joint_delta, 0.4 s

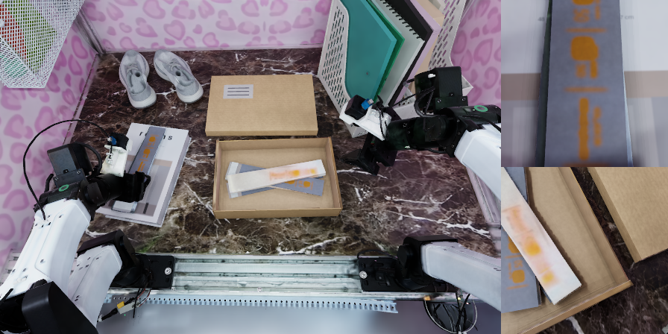R joints 4 62 45 -43 -35 -56, 250 -190 163, 37 60 -71, 91 -40 13, 89. L joints 21 45 16 -26 20 26, 217 325 60, 62 -12 -77, -19 -98 0, 67. Camera -119 1 713, 49 5 -87, 2 -100 -4

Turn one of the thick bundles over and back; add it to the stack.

R500500500500500500501 L497292443493501501501
